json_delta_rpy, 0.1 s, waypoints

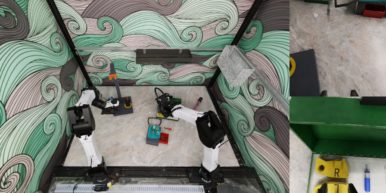R 428 -96 79, 62 -8 -78, -13 -99 0, 26. L 370 258 127, -2 -74 -67, -100 4 -1, 29. Camera -123 49 879, 64 1 -77, 0 -100 0

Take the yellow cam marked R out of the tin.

{"right": {"position": {"x": 2.0, "y": -0.5, "z": -5.3}, "rotation": {"roll": -0.1, "pitch": -0.7, "yaw": -0.1}, "grip": 0.28}, "left": {"position": {"x": 0.0, "y": 0.8, "z": 0.2}, "rotation": {"roll": 0.1, "pitch": 0.1, "yaw": 0.3}, "grip": 0.32}}
